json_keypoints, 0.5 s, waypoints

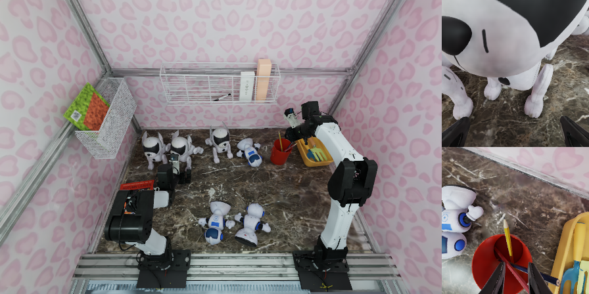R 509 -249 179, 49 20 -85, 39 -92 2, 26. L 383 296 69, 86 -6 -51, -8 -100 -3, 97. Camera -116 70 884, 62 2 -79, 1 -100 -1
{"right": {"points": [449.5, -272.6, 280.3, 499.4, -227.8, 178.1, 517.6, -270.3, 178.9]}, "left": {"points": [280.4, 303.1, 130.6, 378.5, 238.2, 67.5, 388.4, 354.3, 71.3]}}

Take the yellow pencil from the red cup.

{"right": {"points": [464.3, -263.1, 285.0, 508.6, -215.0, 181.8, 528.9, -256.6, 181.4]}}
